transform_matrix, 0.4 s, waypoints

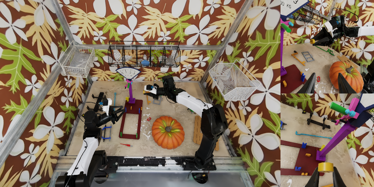R 415 27 230, 28 86 -42, 90 -9 42, 22. L 253 175 268, 54 -84 0, -78 -50 37, 38. Camera -118 66 881, 63 0 -78, 0 -100 0
right matrix: -0.323 0.903 0.285 0.415 0.498 -0.094 0.862 0.027 0.805 0.420 -0.419 0.230; gripper: 0.022
left matrix: 0.309 -0.782 0.541 0.253 0.200 -0.503 -0.841 0.175 0.930 0.368 0.001 0.268; gripper: 0.038

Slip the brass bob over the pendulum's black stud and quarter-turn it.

right matrix: -0.666 0.725 0.176 0.381 0.334 0.078 0.939 0.070 0.667 0.684 -0.295 0.252; gripper: 0.000
left matrix: 0.307 -0.783 0.541 0.253 0.200 -0.503 -0.841 0.175 0.930 0.366 0.002 0.268; gripper: 0.039
